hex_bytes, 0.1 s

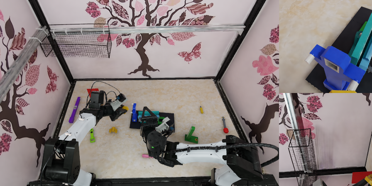R 24 642 396, -20 2 98, -5 100 -3, 86. L -92 733 490, 70 55 46, 49 10 -87, 24. Camera 894, 0 77 64, 100 0 0

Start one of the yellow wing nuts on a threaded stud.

82C7B681A80480080E0748A48208347B38927E2FFF
